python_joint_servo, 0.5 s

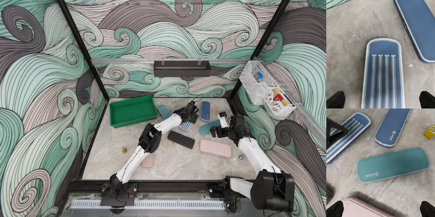R joints -6 69 45 -25 -10 -11, 330 -305 148, 66 12 -74, 18 -98 0, 93. L joints -46 150 133 -30 -12 -12, 492 -141 79, 62 -33 -71, -48 -88 -1, 93. Camera -128 50 895, 65 1 -76, 1 -100 -1
right.servo_j([-0.109, 1.202, 0.778, -0.431, -0.183, -0.200])
right.gripper.move(0.093)
left.servo_j([-0.797, 2.611, 2.328, -0.532, -0.208, -0.209])
left.gripper.move(0.093)

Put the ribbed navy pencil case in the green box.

left.servo_j([-0.791, 2.637, 2.290, -0.462, -0.193, -0.194])
left.gripper.move(0.094)
